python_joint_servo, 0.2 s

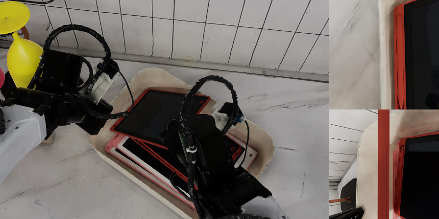R joints 37 121 90 -1 7 74, 493 41 130, 74 40 -54, -28 -55 -79, 5. L joints -7 126 101 -32 12 18, 541 204 77, 49 -28 -82, -49 -87 1, 3. Camera 160 24 766, 50 6 -86, 13 -99 1
right.servo_j([0.639, 2.119, 1.565, -0.009, 0.126, 1.295])
right.gripper.move(0.005)
left.servo_j([-0.121, 2.201, 1.758, -0.563, 0.210, 0.311])
left.gripper.move(0.003)

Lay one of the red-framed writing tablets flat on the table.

right.servo_j([0.638, 2.135, 1.573, -0.013, 0.130, 1.296])
right.gripper.move(0.000)
left.gripper.move(0.000)
